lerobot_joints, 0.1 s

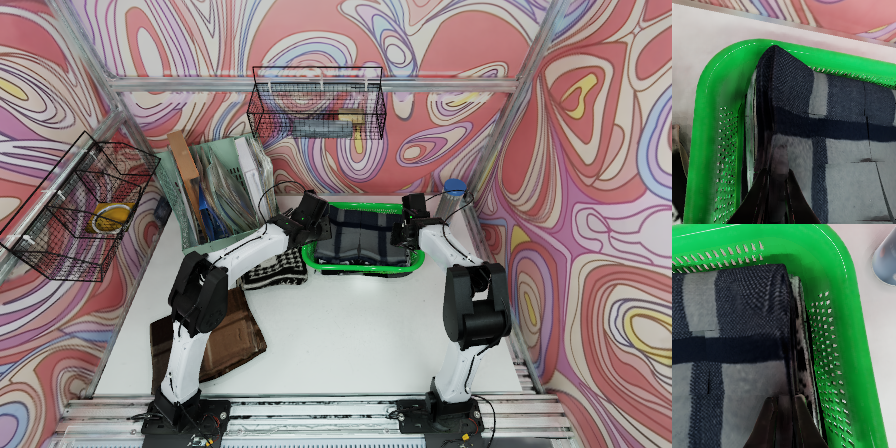R joints 5 106 78 -31 2 16, 461 -265 102, 52 1 -85, -16 -98 -11, 9. L joints -36 125 104 -27 -9 -34, 488 -13 122, 62 -26 -74, -7 -96 28, 9. Camera -116 -60 888, 63 0 -78, 0 -100 -1
{"right_j1.pos": 5.3, "right_j2.pos": 106.4, "right_j3.pos": 78.2, "right_j4.pos": -30.7, "right_j5.pos": 2.2, "right_j6.pos": 16.0, "right_grip.pos": 9, "left_j1.pos": -35.8, "left_j2.pos": 125.3, "left_j3.pos": 103.9, "left_j4.pos": -26.6, "left_j5.pos": -8.6, "left_j6.pos": -33.9, "left_grip.pos": 10}

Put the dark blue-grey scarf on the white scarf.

{"right_j1.pos": 4.9, "right_j2.pos": 106.5, "right_j3.pos": 77.8, "right_j4.pos": -27.9, "right_j5.pos": 5.8, "right_j6.pos": 15.6, "right_grip.pos": 0, "left_j1.pos": -35.8, "left_j2.pos": 127.4, "left_j3.pos": 103.2, "left_j4.pos": -24.6, "left_j5.pos": -8.8, "left_j6.pos": -34.5, "left_grip.pos": 0}
